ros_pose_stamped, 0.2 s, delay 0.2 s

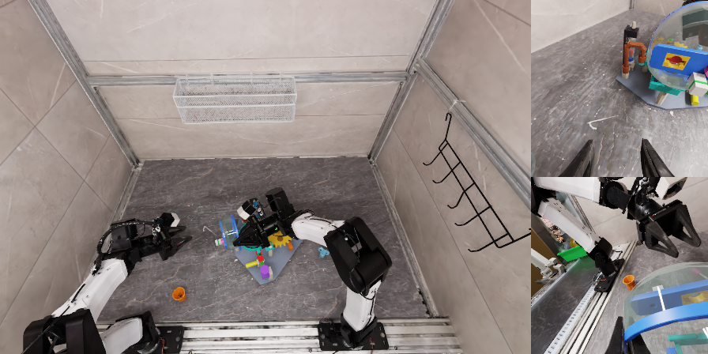R 236 39 169, -42 90 -11, 85 34 -41, 5. L 283 219 136, 54 -73 -43, -80 -59 0, 39. Camera -104 -50 896, 64 0 -77, -2 -100 -1
right_pose: {position: {x: 0.2363, y: 0.0393, z: 0.1686}, orientation: {x: -0.524, y: -0.530, z: -0.232, w: 0.625}}
right_gripper: {position: 0.0045}
left_pose: {position: {x: 0.2831, y: 0.2195, z: 0.1360}, orientation: {x: 0.756, y: -0.380, z: 0.475, w: 0.241}}
left_gripper: {position: 0.0392}

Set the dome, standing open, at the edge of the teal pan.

right_pose: {position: {x: 0.2341, y: 0.0432, z: 0.1698}, orientation: {x: -0.542, y: -0.538, z: -0.223, w: 0.605}}
right_gripper: {position: 0.0000}
left_pose: {position: {x: 0.2830, y: 0.2194, z: 0.1358}, orientation: {x: 0.756, y: -0.380, z: 0.475, w: 0.241}}
left_gripper: {position: 0.0398}
